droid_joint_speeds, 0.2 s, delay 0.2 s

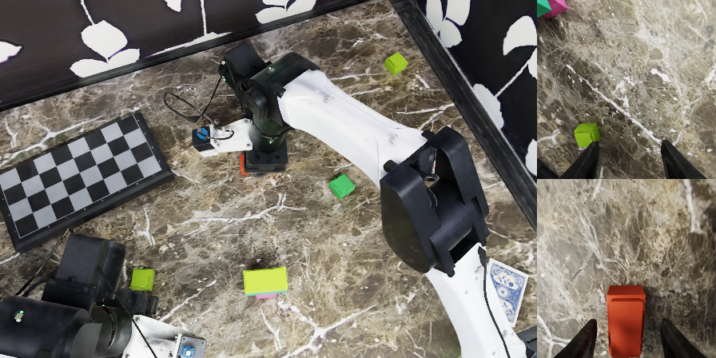R joints 20 138 118 -63 -7 -55, 464 -123 31, 8 16 -98, 96 -27 3, 56. L joints -32 91 65 -57 8 91, 241 126 94, 1 -19 -98, -84 54 -11, 56. Camera 132 -15 763, 36 -14 -92, -35 -94 0

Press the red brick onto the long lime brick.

[0.00, 0.00, 0.01, 0.00, 0.00, 0.00, 0.42, 0.00, 0.00, 0.00, 0.00, 0.00, 0.00, 0.41]
